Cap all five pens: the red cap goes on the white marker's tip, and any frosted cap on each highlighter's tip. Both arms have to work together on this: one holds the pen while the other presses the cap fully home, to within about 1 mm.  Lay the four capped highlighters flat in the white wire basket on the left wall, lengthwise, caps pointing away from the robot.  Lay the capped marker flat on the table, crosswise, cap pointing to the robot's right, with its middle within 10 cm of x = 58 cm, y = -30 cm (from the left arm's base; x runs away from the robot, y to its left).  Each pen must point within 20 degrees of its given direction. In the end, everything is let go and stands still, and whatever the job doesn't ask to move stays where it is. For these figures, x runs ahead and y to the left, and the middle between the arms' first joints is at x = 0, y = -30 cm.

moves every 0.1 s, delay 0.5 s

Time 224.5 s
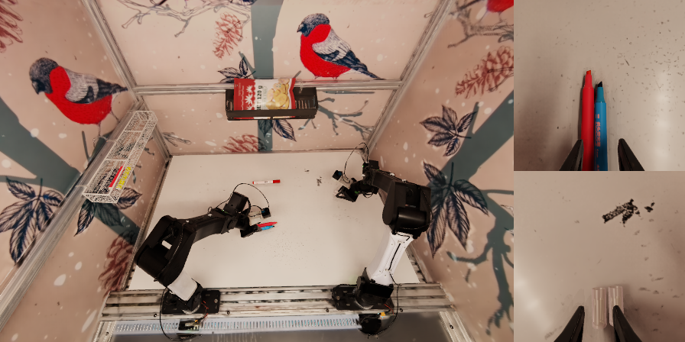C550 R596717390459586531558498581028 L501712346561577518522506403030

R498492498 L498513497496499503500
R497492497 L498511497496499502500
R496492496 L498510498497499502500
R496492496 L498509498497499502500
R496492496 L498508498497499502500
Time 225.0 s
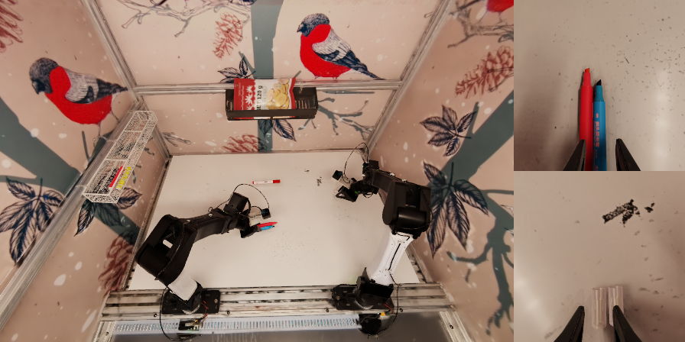C550 R596717390459586531558498582028 L500714346560578517522504402026

R496492496 L498507498497499502500
R496492496 L499506498498499502500
R498492497 L499505498
R501492500 L499504499498499501500
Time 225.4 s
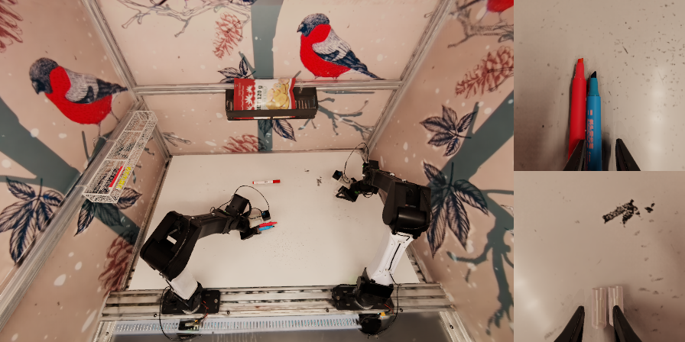C550 R596717390459586531558498582028 L500717345558580514522502402026

R502494501 L499503499
R502497501 L499503499
hold
hold
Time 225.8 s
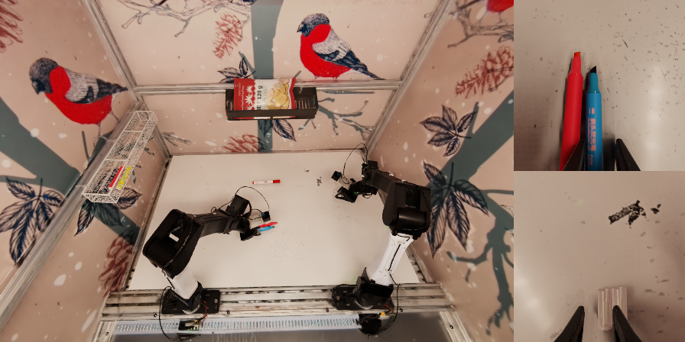C550 R595716388459586530557498582028 L500719344557581513521500402026

hold
R501504500499500500500 L499500499499499501482
R500507499498500501500 L499500499499499501482
R500510498497500501500 L499499499500499501491
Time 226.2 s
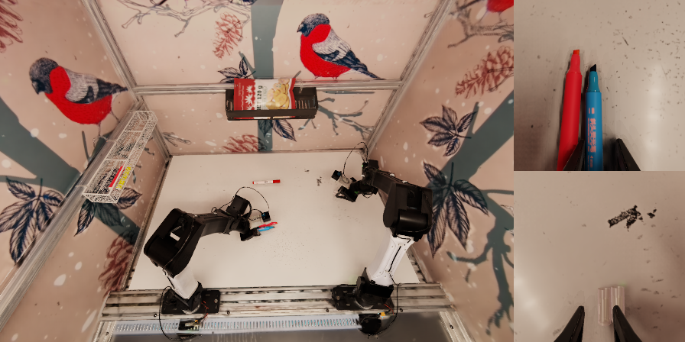C550 R595714389460586532557496582028 L499720344557581512521500402026

R499513497496500501500 L499499500500500501493
R499516497496500501500 L500492501502500500493
R499518496495500501500 L502485503504500498494
R499520496494500501500 L503476506507500497490
R499522495494500502500 L504466508510500495490
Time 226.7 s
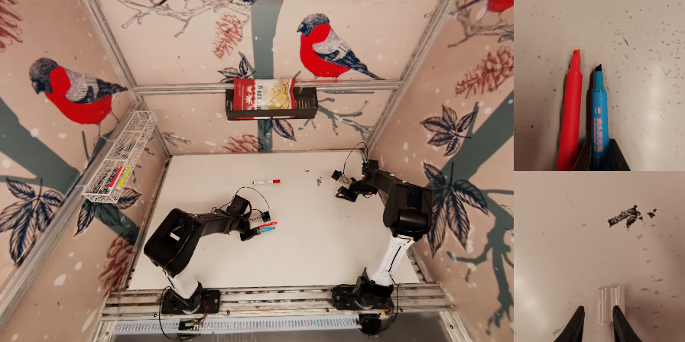C550 R595714389460586532557496582028 L500720344557581512522499402014

R499522495494500502500 L504469507509500496490
R499520495494500502500 L502478505506500497490
R498517496495500502500 L501489502503500499490
R499516496495500501500 L501492501
R499515497496500501500 L501492502
